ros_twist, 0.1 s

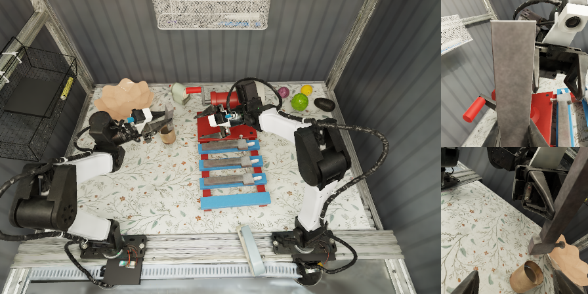R 322 20 216, -18 97 -18, 81 25 54, 61. L 337 126 253, 42 -91 4, -82 -39 -42, 24. Camera -177 -38 863, 54 -1 -84, -2 -100 -1

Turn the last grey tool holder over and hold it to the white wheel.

right_twist: {linear: {x: 0.011, y: 0.019, z: 0.000}, angular: {x: 0.00, y: 0.00, z: 0.00}}
right_gripper: {position: 0.062}
left_twist: {linear: {x: -0.042, y: -0.010, z: -0.002}, angular: {x: 0.01, y: -0.21, z: -0.18}}
left_gripper: {position: 0.000}
